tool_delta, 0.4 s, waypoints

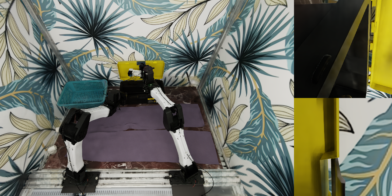R -29 582 791, -24 -3 97, -1 -100 -3, 4. L -154 754 657, 31 37 88, 13 -93 35, 0. Camera 891, 1 77 63, 100 -1 0

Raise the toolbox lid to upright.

R498482502506499501540 L500497500502500500500
